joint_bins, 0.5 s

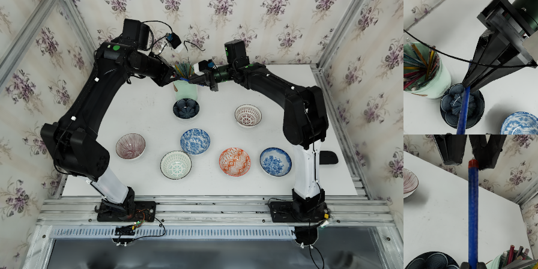R joints 26 123 101 -11 -58 -54, 420 74 224, 2 96 -28, 89 10 44, 5. L joints -16 93 100 -57 25 26, 380 128 291, 46 -55 -70, -76 -64 0, 23. Camera -179 29 818, 52 1 -85, 0 -100 -1

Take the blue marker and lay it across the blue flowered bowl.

124 123 123 126 126 127 0 142 119 130 112 132 133 67
